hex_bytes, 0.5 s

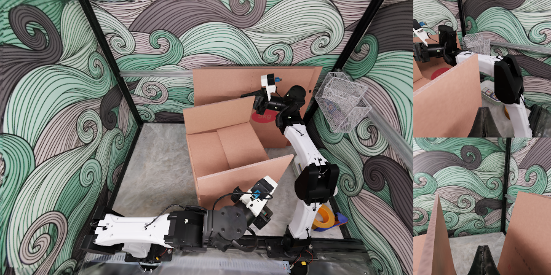R 139 450 579, -98 -11 18, 18 2 98, 0. L 155 451 195, 76 7 64, 64 4 -77, 0. Camera 911, -2 77 64, 100 2 0

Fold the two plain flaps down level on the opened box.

80677E80683A7C480FFFF79B6F3A5A8BD6E5808FFF
